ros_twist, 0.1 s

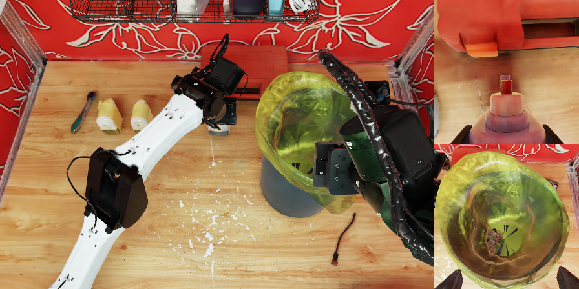R 249 -211 370, 70 -1 -72, 4 -100 4, 81. L 505 -3 78, 45 -8 -89, -6 -100 6, 54. Camera 12 -24 838, 46 3 -89, 2 -100 -2

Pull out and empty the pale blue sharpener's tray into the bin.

right_twist: {linear: {x: -0.002, y: -0.001, z: -0.004}, angular: {x: -0.02, y: 0.04, z: -0.05}}
right_gripper: {position: 0.082}
left_twist: {linear: {x: 0.010, y: 0.012, z: -0.045}, angular: {x: 0.03, y: 0.04, z: 0.01}}
left_gripper: {position: 0.014}
